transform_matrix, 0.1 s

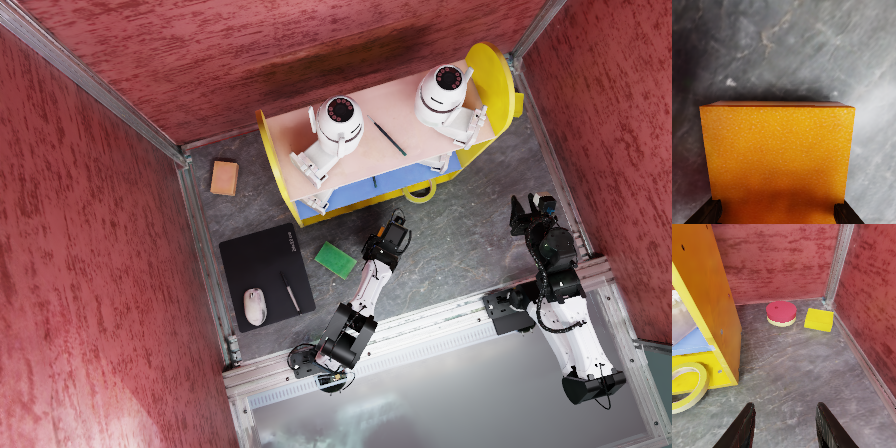R 269 -331 218, 93 -14 -35, -15 -99 1, 38. L 260 43 23, 17 -17 -97, -71 -70 0, 58. Camera 186 209 1328, 14 -4 -99, -29 -96 0
right matrix: 0.344 -0.148 0.927 0.269 -0.042 -0.989 -0.143 -0.331 0.938 0.010 -0.346 0.218; gripper: 0.038
left matrix: 0.683 -0.711 0.166 0.260 -0.690 -0.703 -0.170 0.043 0.238 0.002 -0.971 0.023; gripper: 0.058

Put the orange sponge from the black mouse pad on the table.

right matrix: 0.342 -0.150 0.928 0.269 -0.042 -0.989 -0.144 -0.331 0.939 0.010 -0.344 0.218; gripper: 0.039
left matrix: 0.683 -0.711 0.168 0.261 -0.690 -0.703 -0.170 0.043 0.239 0.000 -0.971 0.023
